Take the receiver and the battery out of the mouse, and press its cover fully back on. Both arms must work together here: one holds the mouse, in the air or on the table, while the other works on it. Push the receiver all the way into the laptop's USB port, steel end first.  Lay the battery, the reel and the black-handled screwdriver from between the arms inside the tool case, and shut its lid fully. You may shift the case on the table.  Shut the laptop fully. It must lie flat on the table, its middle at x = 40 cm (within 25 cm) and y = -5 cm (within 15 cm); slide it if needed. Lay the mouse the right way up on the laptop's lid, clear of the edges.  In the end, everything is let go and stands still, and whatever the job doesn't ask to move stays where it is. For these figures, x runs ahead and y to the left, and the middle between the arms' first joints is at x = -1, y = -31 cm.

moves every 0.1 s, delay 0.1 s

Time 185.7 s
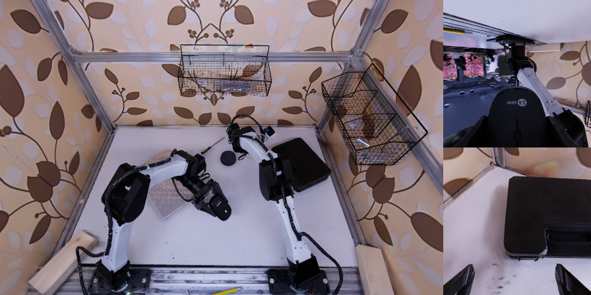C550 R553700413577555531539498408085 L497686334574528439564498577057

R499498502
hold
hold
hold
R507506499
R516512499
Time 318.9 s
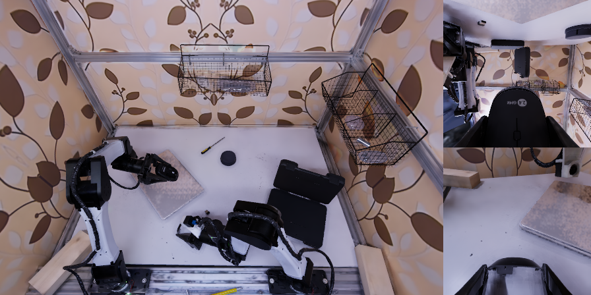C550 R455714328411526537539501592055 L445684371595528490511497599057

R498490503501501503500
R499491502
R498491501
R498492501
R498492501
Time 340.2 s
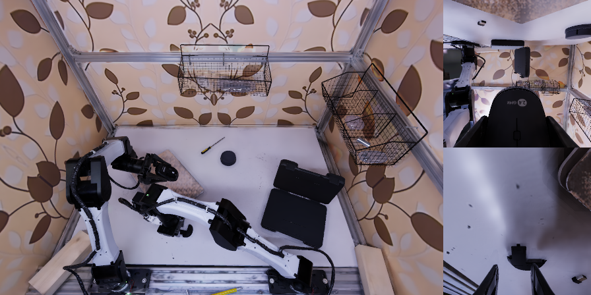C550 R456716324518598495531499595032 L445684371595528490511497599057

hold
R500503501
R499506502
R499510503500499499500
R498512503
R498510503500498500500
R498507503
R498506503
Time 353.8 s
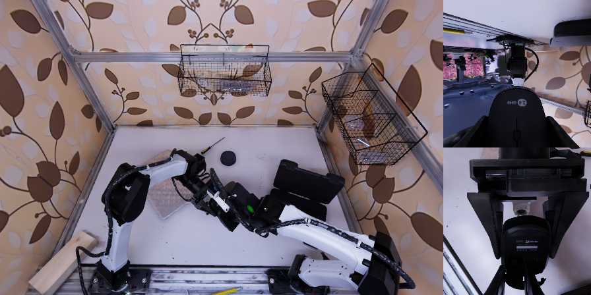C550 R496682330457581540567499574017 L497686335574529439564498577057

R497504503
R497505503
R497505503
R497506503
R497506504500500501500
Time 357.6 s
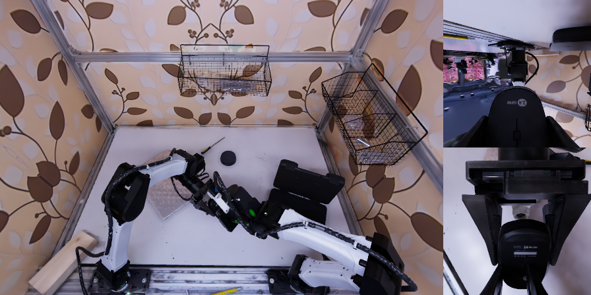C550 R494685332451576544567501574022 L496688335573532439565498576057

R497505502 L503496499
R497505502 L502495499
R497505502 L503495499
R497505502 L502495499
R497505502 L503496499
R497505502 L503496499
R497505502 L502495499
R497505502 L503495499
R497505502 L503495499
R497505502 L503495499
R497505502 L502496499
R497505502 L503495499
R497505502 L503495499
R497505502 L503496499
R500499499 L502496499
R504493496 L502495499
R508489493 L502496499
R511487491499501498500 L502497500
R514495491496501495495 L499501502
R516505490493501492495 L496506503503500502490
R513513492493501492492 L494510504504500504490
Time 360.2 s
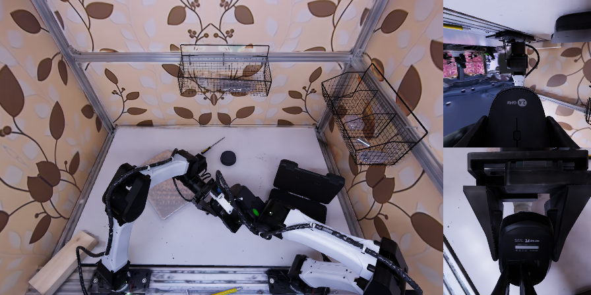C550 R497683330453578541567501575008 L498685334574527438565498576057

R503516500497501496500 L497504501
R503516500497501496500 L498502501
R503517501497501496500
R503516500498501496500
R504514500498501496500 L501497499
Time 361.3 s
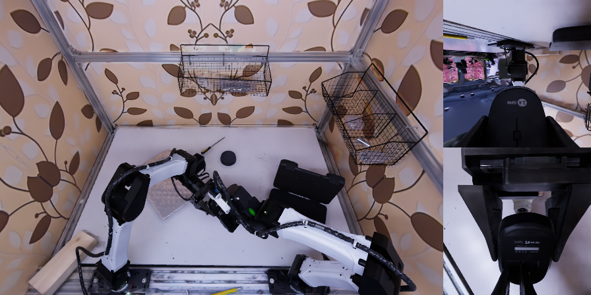C550 R495686331453578540567502574008 L496688335573532439565498576057

R506511498498501496500 L502495498498500498490
R506511498498501496500 L502495498498500498490
R506511498498501496500 L502495498498500498490
R506511498498501496500 L502495499498500498490
R506511498498501496500 L502495499497499498490
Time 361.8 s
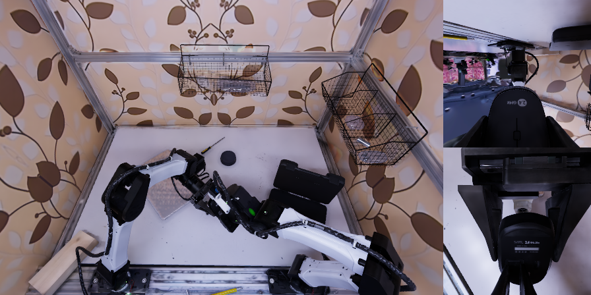C550 R495686331453578541567502574008 L496688335573532439565497576057

R507511498498501496500 L502495499497499498490
R507511498498501496500 L502495499497499498490
R507511498498501496500 L502496499497499498490
R512505493498501496500 L502496499
R518500488498501496500 L502496499
R524496483497501495500 L502496499
R528495479497501494500
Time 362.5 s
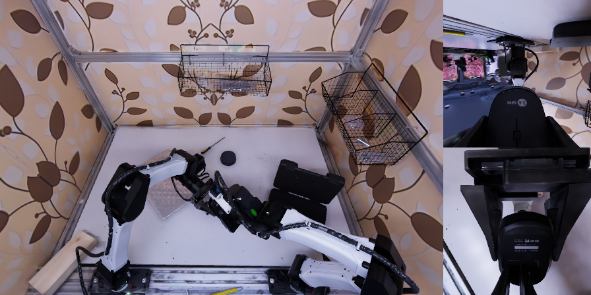C550 R496684330452577541567502575008 L497686335574528439564498577057

R528498477497501494518 L498506502503500503490
R525496478499502496518 L495510504505501505490
R519493479501502500510 L487515509515501502490
R514488481503503503500 L480517515523500498490
R507492488505505505500 L475518519530499495490
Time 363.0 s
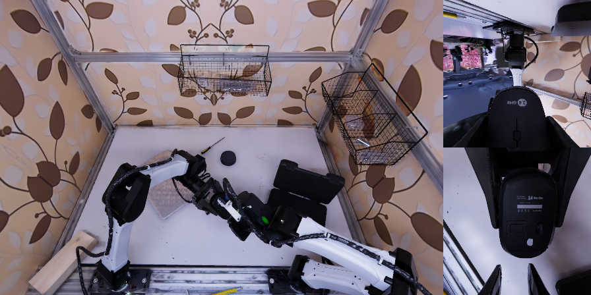C550 R504683323455580540567500574025 L498682334577520439563498578057

R502499493506506506500 L472518523534499494490
R495507503505507506500 L472520524537500495490
R488507512505507507500 L473522523539500495490
R482503519506507508500 L472524522539500497490
R478502520506506509500 L472524523539500497490
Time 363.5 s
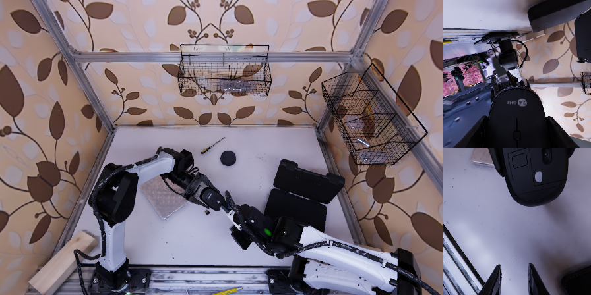C550 R505690320457579544569497572025 L489681341584523450555468577057

R477502520506505509500 L473523526540500498490
R477501520506505510500 L473523526540500499490
R477501521506505510500 L472524525541500500490
R477501521506505510500 L472523525541500501490
R476501522507505510500 L472523526541499502490
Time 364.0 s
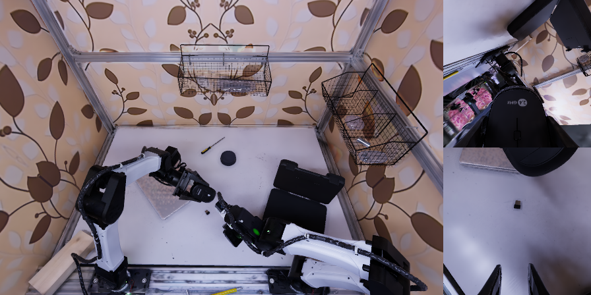C550 R500698325458578547572497570025 L481682348589527463546438564057

R476501522507505510500 L472523527541499503490
R476501522507505510500 L472523528541499504490
R476500523507505510500 L472522529542499505490
R476500523507505510500 L472522530542499506490
R476500522506505510500 L472522530542498507490
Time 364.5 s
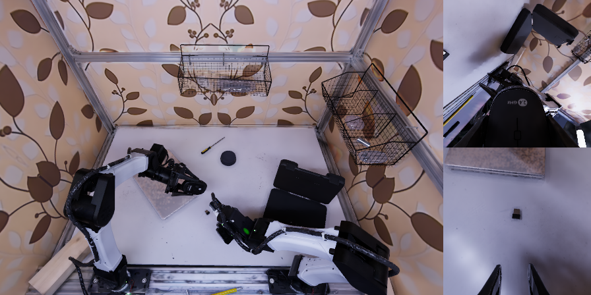C550 R494707331458576550574496567025 L472682355592531478538416539057

R476500522506505510500 L471521531542498508490
R476500522506505510500 L471521531542498509490
R476500522506505510500 L470520533542497510490
R477499521506505510500 L470520533542497511490
R478497520506504510500 L470520533542497512490
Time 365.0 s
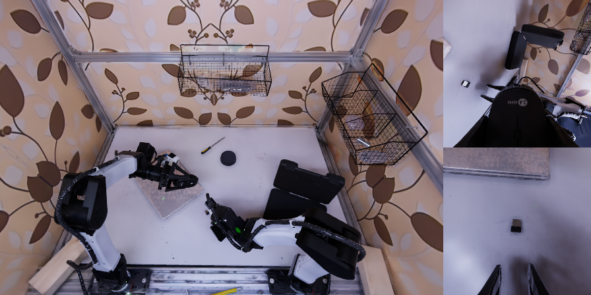C550 R489716336459574553576496565025 L463683361594533493534406509057

R479494519506504510500 L470519534542496513490
R480492518506503509500 L469519535542496514490
R481492517506503509500 L468518536542495515490
R484489515505502508500 L468516538542495516490
R488488511504502506500 L468516538542494517490
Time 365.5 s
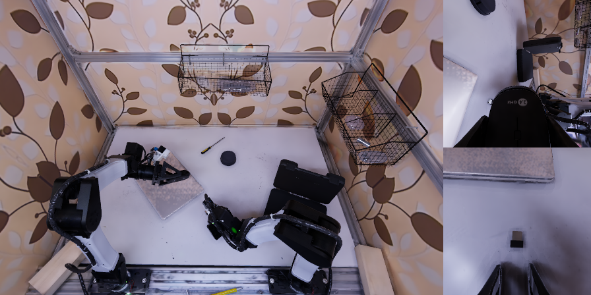C550 R485720340456570556578498563025 L455684367594534508535409477057

R491489508502502504500 L467515539542494518490
R492489506502501503500 L466514539541493518490
R492489506502501503500 L465513540541493519490
R492489506502501503500 L465512540541492520490
R493490506502501503500 L465511541541492522490
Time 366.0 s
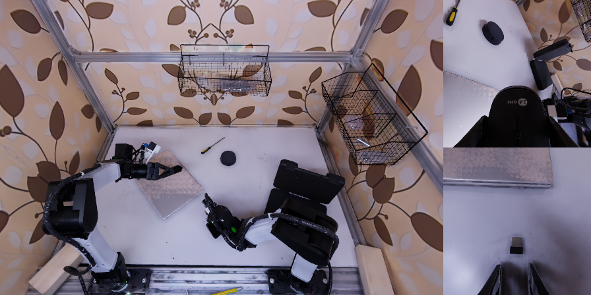C550 R484720341455569557578499563025 L447686374591534523541425448057

R495493504501501502500 L464509541541491522490
R498496502 L463508542541491523490
R499498501 L462507542540490524490
L461506543540489525490
L461507543539489525490
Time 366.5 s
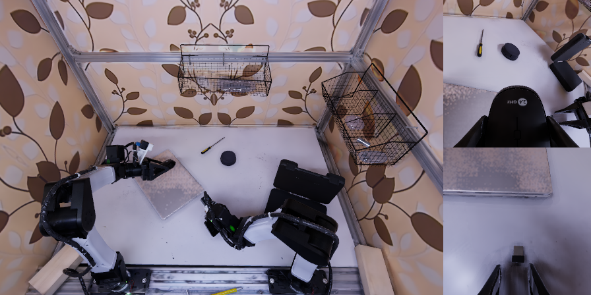C550 R482718342454568558578500562025 L439687381587533538550452428057

L460514543538488526490
L459520543537487526490
L465536538529488523490
L470548533522488519490
L475545528517488516490
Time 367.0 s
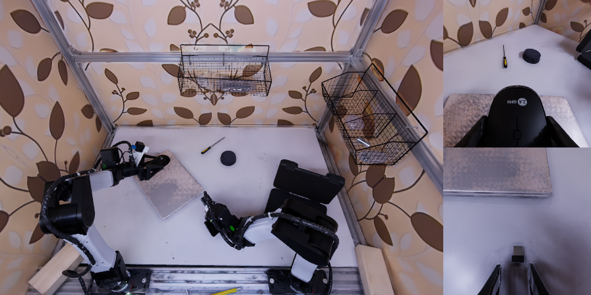C550 R483718342455568558579500562025 L432692387581531550557484419057

L477539525514489514490
L477531525514489514490
L478527525513489513490
L478528522511489512490
L479526521510489512490
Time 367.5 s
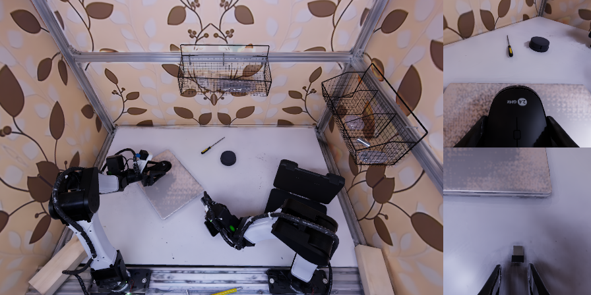C550 R483718342455568558579500562025 L431704389580531552557489419057

L479521520510489512490
L479519520510489512490
L479519519509489511490
L479521519508489511490
L479520518507489511490
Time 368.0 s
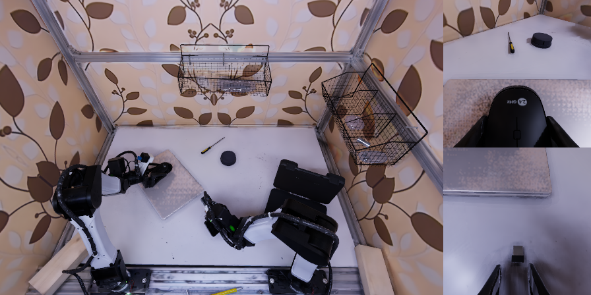C550 R483718342455568558579500562025 L431708389580530553557492418057

L480519517508489511490
L480519517508489511490
L479518517508489511490
L479517517507488511490
L480514517507489511490
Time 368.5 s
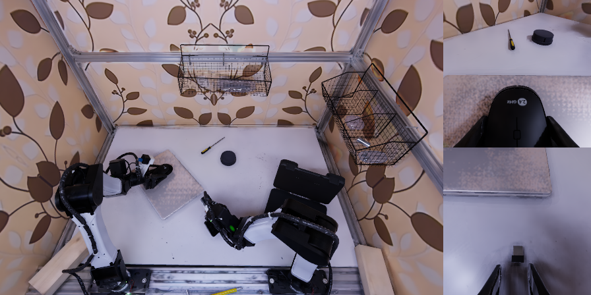C550 R483718342455568558579500562025 L431711389580530553557492418057

L480513517507489511490
L480513517507489511490
L480513517507489511490
L481512516506489510490
L484508514505491508490
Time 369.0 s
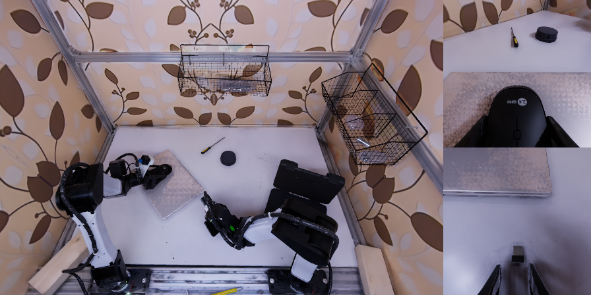C550 R483718342455568558579500562025 L429713390577531555559495420057

L488504513505492507490
L491503509503494505490
L494503506501495503490
L497503503500497502490
L499502501
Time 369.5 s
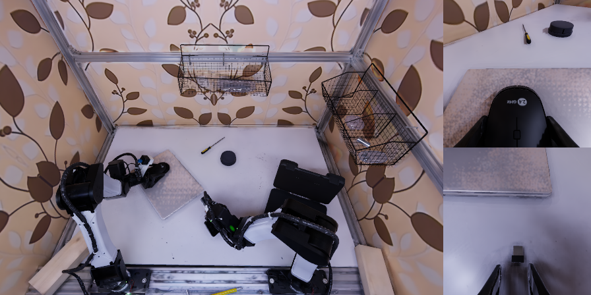C550 R483718342455568558579500562025 L426714394572533562564504424057

L500502500
L500503499
L500502499
L501502499
L501502499
L501502499
L500502499
L500502499
L501502499
L501502499498500499522
L500502499498500499522
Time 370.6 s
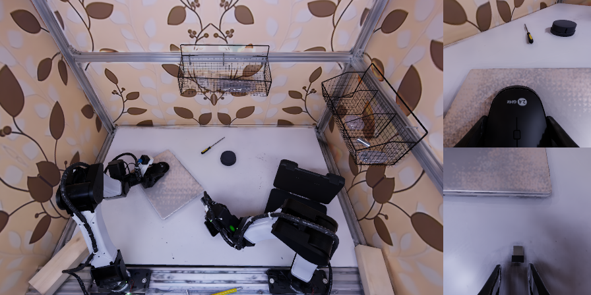C550 R483718342455568558579500562025 L426714394571533563565504424058

L500502499498500500519
L501498500
L501498500
L501498500
L499484498
L496469496
L494455494
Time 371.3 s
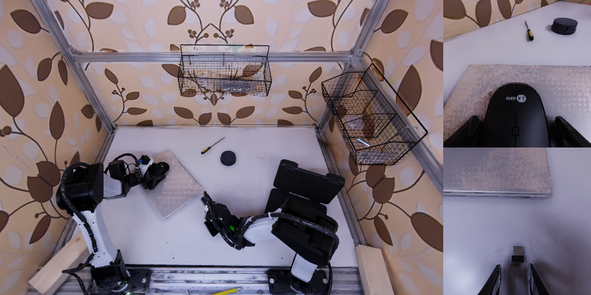C550 R483718342455568558579500562025 L426715393570535562566501425078

L492444496504501500500
L497449497499499501500
L504459496491498501500
L511474496484496502500
L514485496480494504500
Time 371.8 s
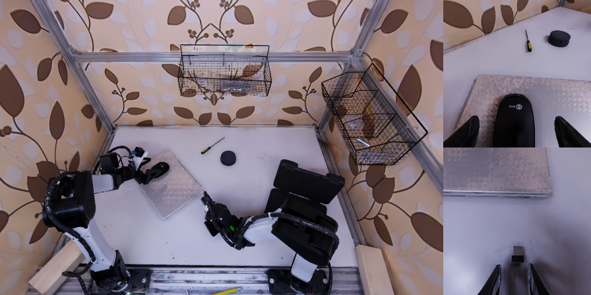C550 R483718342455568558579500562025 L424700392568540561568496427078

L517493495477492505500
L516495495476491507500
L514493496477490509500
L513490497478489510500
L512490496479489512500
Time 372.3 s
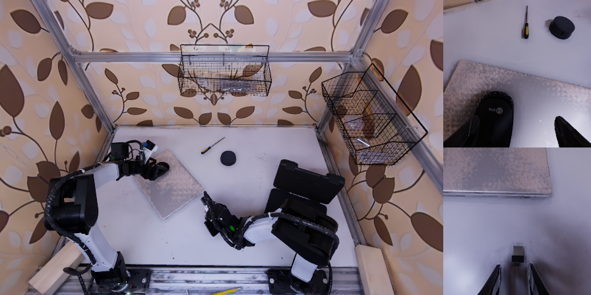C550 R483718342455568558579500562025 L431700390560563549574481435078

L511491495479489513500
L511494495480489514460
L511499494479489516460
L510505493479488518460
L510507491479488519462
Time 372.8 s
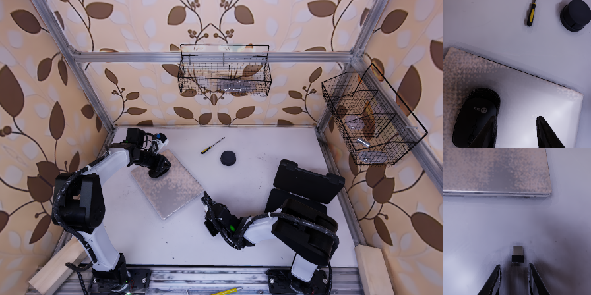C550 R483718342455568558579500562025 L438697390543582537583480447034

L509504491481489521471
L508502492483489522495
L508505492485490524500
L507510491487490525500
L502520491490492519500
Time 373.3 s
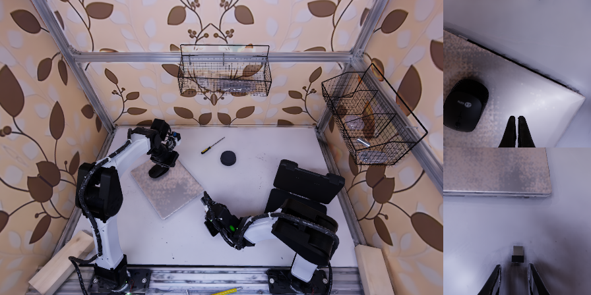C550 R483718342455568558579500562025 L446698389517596520590492458000

L496526493494494513500
L493525496498495507500
L493518501500496504500
L497516504502497502500
L499514507503498501500
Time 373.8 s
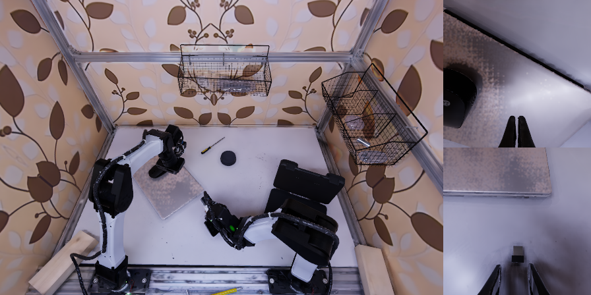C550 R483718342455568558579500562025 L447707385504599511592501462000

L500514506503498501500
L500513506503499500500
L501512506
L501512506
L501511506
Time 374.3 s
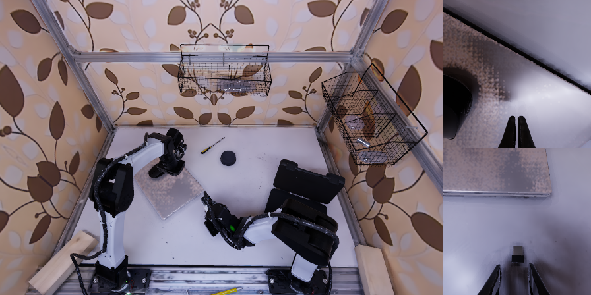C550 R483718342455568558579500562025 L446711385503599512593502462000

L501511506
L500508505
L500506505
L500504505
L500504504
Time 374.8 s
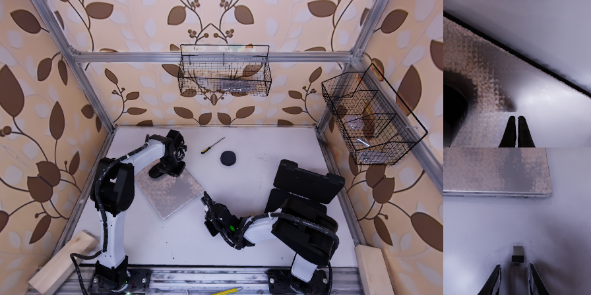C550 R483718342455568558579500562025 L446713386503599513593502462000

L500504504
L500503503
L500503503
L500502502
hold
